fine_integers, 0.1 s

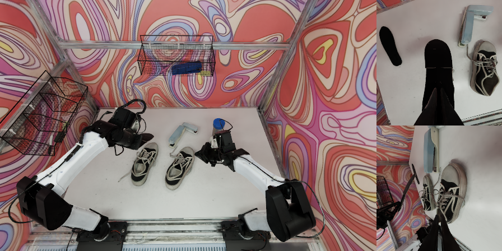R 300 -106 136, 37 68 -63, -29 -56 -77, 3. L 327 182 202, 42 -8 -91, -27 -96 -4, 6. Camera -118 -57 873, 63 -1 -78, -1 -100 0
30026,-10624,13614,-22032,5459,-2674,289,32729,18181,20192,30170,-4369,6776,631

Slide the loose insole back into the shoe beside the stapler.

30033,-10613,13629,-22029,5442,-2683,288,29628,16475,23749,30102,-4838,6249,0
